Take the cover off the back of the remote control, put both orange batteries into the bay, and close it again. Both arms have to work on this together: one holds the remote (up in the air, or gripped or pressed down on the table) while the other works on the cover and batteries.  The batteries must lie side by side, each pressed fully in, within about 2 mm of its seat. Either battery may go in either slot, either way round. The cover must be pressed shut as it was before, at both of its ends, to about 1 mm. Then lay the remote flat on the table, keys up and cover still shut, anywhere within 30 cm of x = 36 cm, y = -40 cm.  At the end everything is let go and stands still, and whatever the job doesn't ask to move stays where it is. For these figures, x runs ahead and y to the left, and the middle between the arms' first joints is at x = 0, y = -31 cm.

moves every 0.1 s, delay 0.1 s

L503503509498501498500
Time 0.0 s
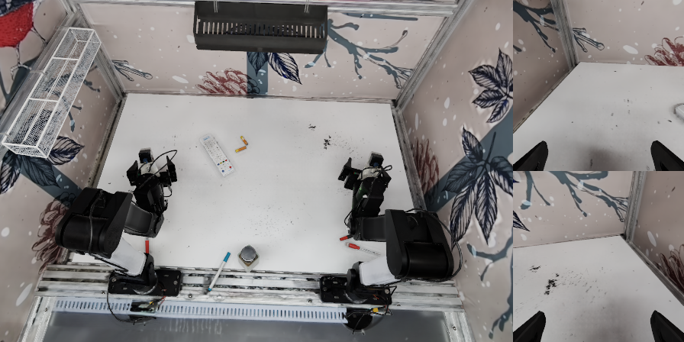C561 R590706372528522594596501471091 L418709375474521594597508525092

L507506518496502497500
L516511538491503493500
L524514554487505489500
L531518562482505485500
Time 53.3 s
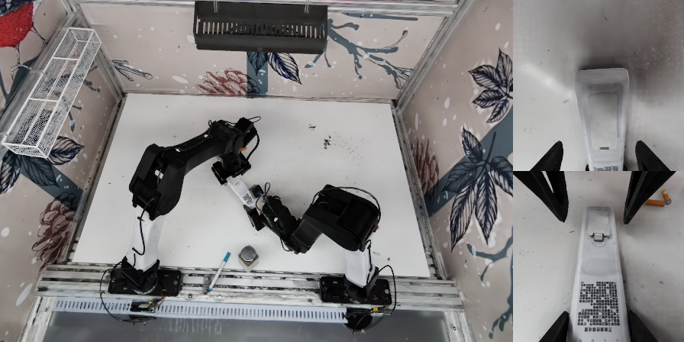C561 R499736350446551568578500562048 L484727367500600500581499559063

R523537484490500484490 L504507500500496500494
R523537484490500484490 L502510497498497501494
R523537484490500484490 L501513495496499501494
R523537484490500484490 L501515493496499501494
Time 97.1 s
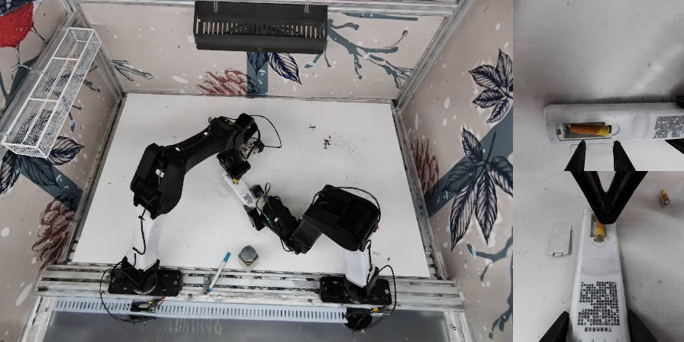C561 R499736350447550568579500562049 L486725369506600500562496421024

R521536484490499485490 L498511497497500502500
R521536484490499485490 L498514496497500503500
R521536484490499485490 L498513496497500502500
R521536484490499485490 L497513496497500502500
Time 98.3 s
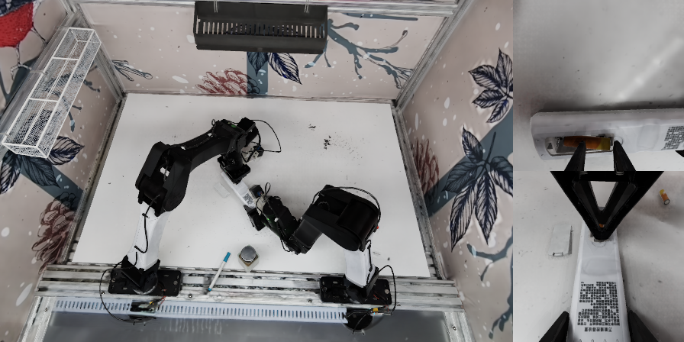C561 R499736350447550568579500562049 L486730368503600496562495421024

R521536484490499485490 L497514495497500503500
R521536484490499485490 L497517495496500503500
R521536484490499485490 L500500500500500500500
R521536484490499485490
R521536484490499485490
R521536484490499485490
R521536484490499485490 L495502506501500502500
R521536484490499485490 L490502512503499503500
R521536484490499485490 L485502519505498504500
R521536484490499485490 L481504522507498506500
R521536484490499485490 L480504524508498507500
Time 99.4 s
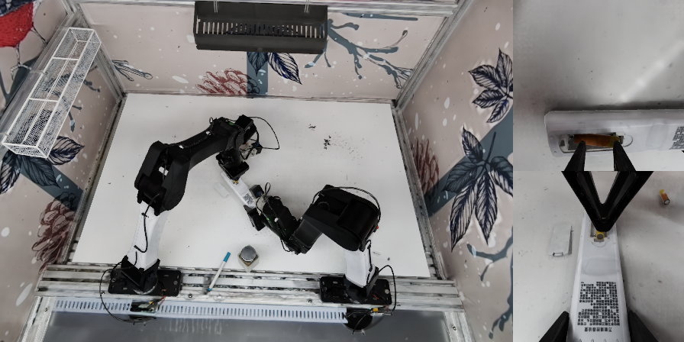C561 R499736350447550568579500562049 L484729371502600498563497422024

R521536484490499485490 L481504524508498507500
R521536484490499485490 L485504520507499507500
R521536484490499485490 L488504516506499506500
R521536484490499485490 L492505510504499505500
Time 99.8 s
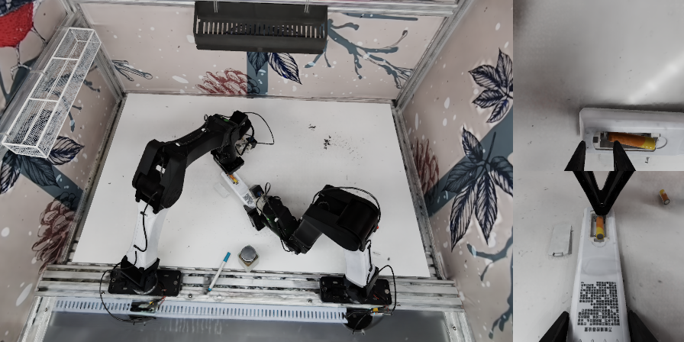C561 R499736350447550568579500562049 L479729377498600504564504424024

R521536484490499485490 L495507506503500504500
R521536484490499485490 L495512503501500504500
R521536484490499485490 L494517500499500504500
R521536484490499485490 L496523493496500504500
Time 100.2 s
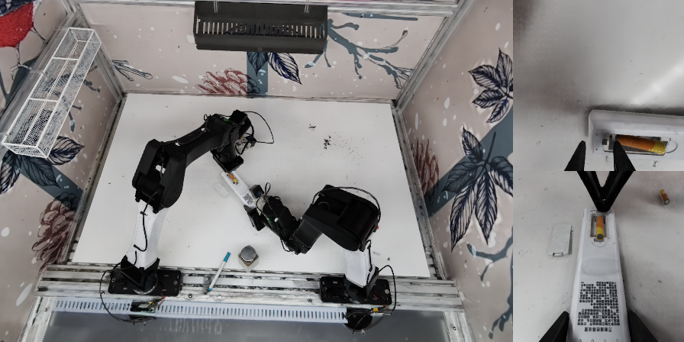C561 R499736350447550568579500562049 L479729378497600507564507424024

R521536484490499485490 L498527486493501503500
R521536484490499485490 L505524478490502501495
R521536484490499485490 L512520471487503498495
R521536484490499485490 L515518467486503496490
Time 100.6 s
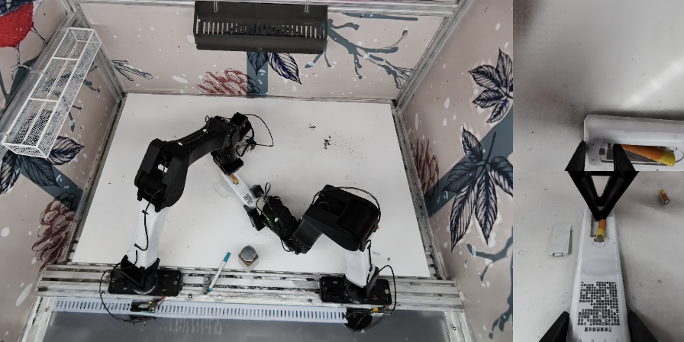C561 R499736350447550568579500562049 L478732377496600504564506423023

R520536484490499485490 L520518461483504495492
R520536484490499485490 L522518458482504494494
R520536484490499485490 L523518456482504494500
R520536484490499485490 L523518456482504494500
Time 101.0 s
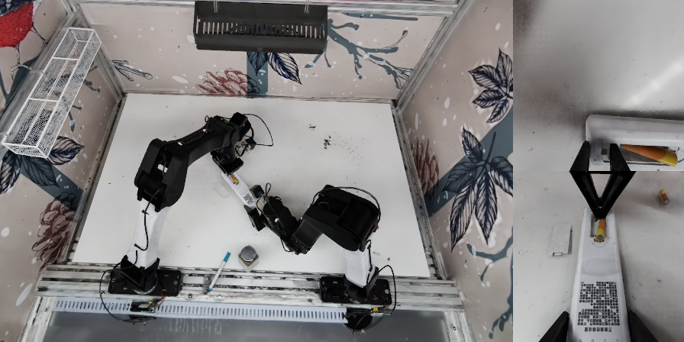C561 R499736350447550568579500562049 L478732377496600504564506423018

R520536484490499485490 L523518456482504494500
R520536485490499485490 L522518456482504494506
R520536485490499485490 L522518456482504494500
R520536485490499485490 L522518456482504494500
R520536485490499485490 L522518456482504494500
R520536485490499485490 L522518456482504494500
R519536485490499485490 L522518456482504494500
R519536485490499485490 L515514470487503496509
R520536485490499485490 L508509483493501498500
R520536485490499485490 L503505492497501499514
R519536485490499485490 L499502500500500501500
R519536485490499485490 L500502499500500501496
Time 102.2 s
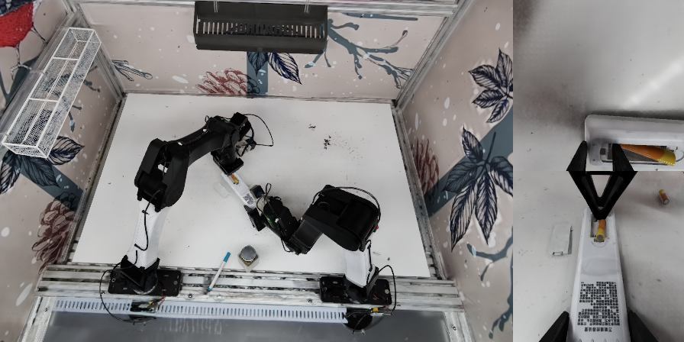C561 R499736350447550568579500562049 L478732377497600504564505423022

R519536485490499485490 L500502499500500501490
R519536485490499485490 L501493498500500501494
R519536485490499485490 L501484498
R519536485490499485490 L506477494499501499500
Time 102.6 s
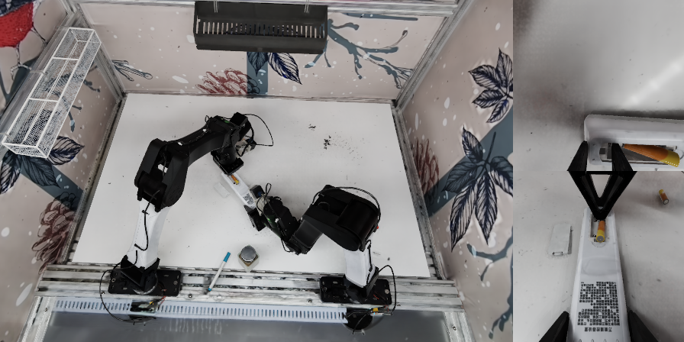C561 R499736350447550568579500562049 L478732377497600503564505423021

R519535485490499485490 L510473489499501498500
R519536485490499485490 L511480485498501497500
R519536485490499485490 L511484484499502497500
R519535485490499485490 L511486486500501496500
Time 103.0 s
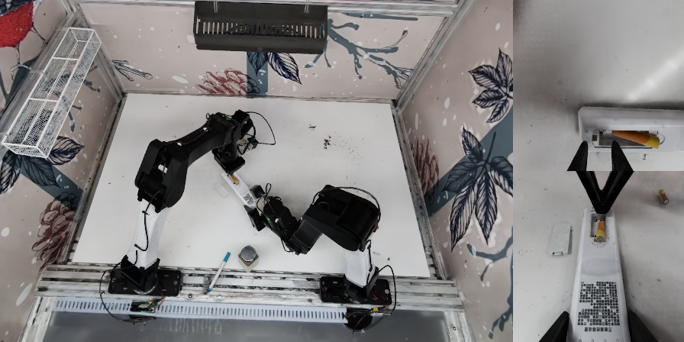C561 R499736350447550568579500562049 L480729376497600501563503423021

R519535485490499485490 L509488487500500496500
R519536485490499485490 L508492486499500496500
R519536485490499485490 L509494486499500497500
R519536485490499485490 L510495487500500497500
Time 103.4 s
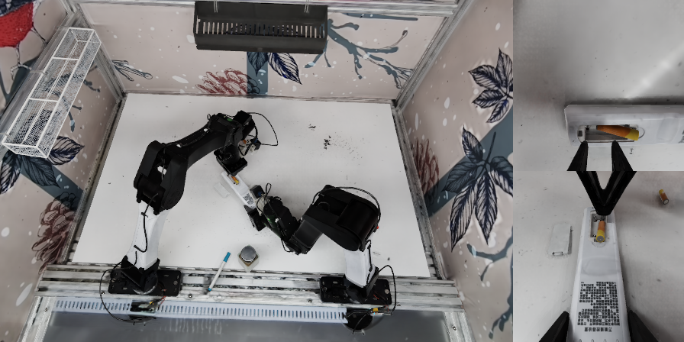C561 R499736350447550568579500562049 L483727373501600500562499421021

R519535485490499485490 L510495487500500496500
R519536485490499485490 L509494489501500496500
R519536485490499485490 L507493492501499497500
R519536485490499485490 L505492495502499498500
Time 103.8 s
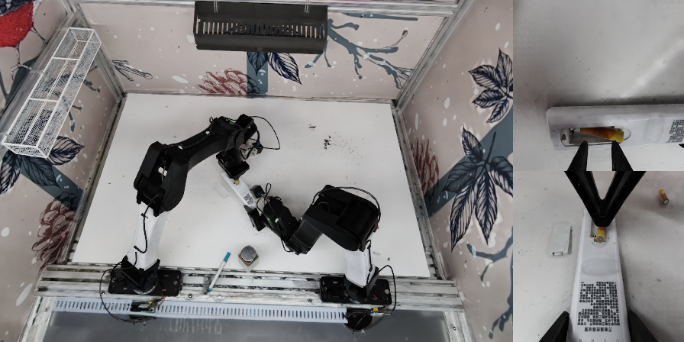C561 R499736350447550568579500562049 L485728370503600498561496421021

R519536485490499485490 L504492495
R519536485490499485490 L503492496
R519536485490499485490 L502492496
R519536485490499485490 L502492496
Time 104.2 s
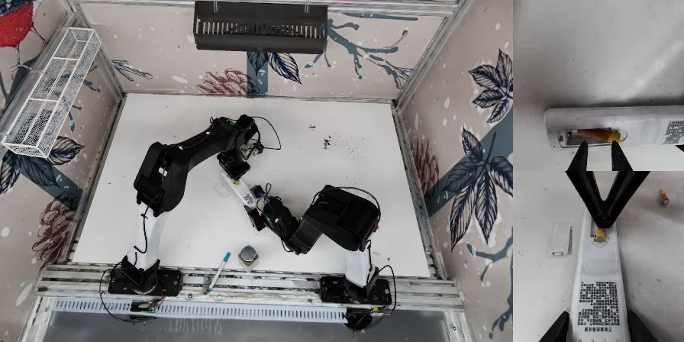C561 R499736350447550568579500562049 L486728369503600498561496421021

R519536485490499485490 L502492496
R519536485490499485490 L502492496
R519536485490499485490 L502492496
R519535485490499485490 L502492496
R519536485490499485490 L501493496
R519536485490499485490 L501496498
R519536485490499485490
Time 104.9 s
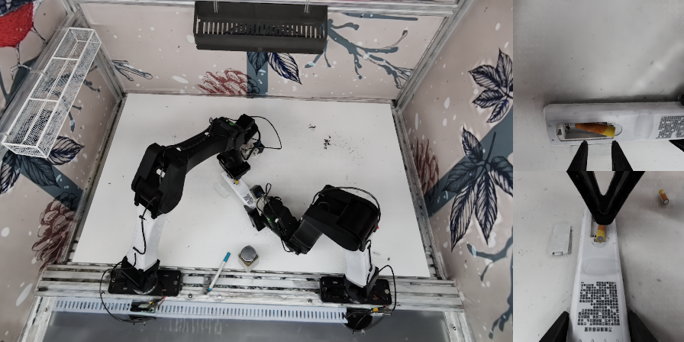C561 R499736350447550568579500562049 L486725369505600499561497421021

R519536485490499485490 L499502499
R519535485490499485490 L499502499
R519536485490499485490 L499502499
R519536485490499485490 L499503499
R519536485490499485490 L499502499
R519536485490499485490 L499502499
R519536485490499485490 L499502499
R519536485490499485490 L499502499
R519536485490499485490 L499502499
R519536485490499485490 L499502499
R519536485490499485490 L499502499
R519536485490499485490 L499502499
R519536485490499485490 L499502499
R519536485490499485490 L500502499
R519536485490499485490 L501502499
R519536485490499485490 L502502498499500500505
R519536485490499485490 L503501497499500500505
R519536485490499485490 L504502497499501500505
